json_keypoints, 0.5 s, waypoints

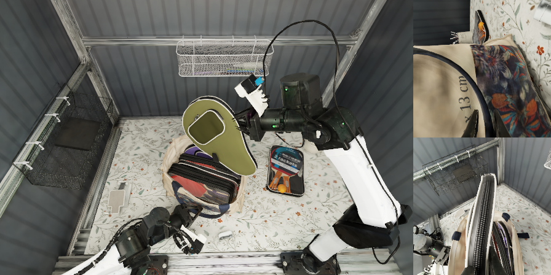R 278 -14 474, 40 81 -42, 84 -51 -18, 12. L 151 92 151, 53 -77 -35, -13 34 -93, 15. Camera -118 63 893, 63 -1 -78, -2 -100 -1
{"right": {"points": [229.7, -111.2, 524.6, 264.0, -5.5, 476.6, 291.1, -21.7, 470.9]}, "left": {"points": [86.6, 184.0, 193.0, 148.4, 97.8, 134.2, 153.0, 85.8, 167.3]}}

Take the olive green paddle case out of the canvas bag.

{"right": {"points": [252.6, -230.4, 542.9, 321.5, -132.9, 527.5, 332.0, -144.4, 515.0]}, "left": {"points": [86.6, 184.0, 193.0, 149.6, 95.3, 141.3, 152.2, 88.5, 159.9]}}
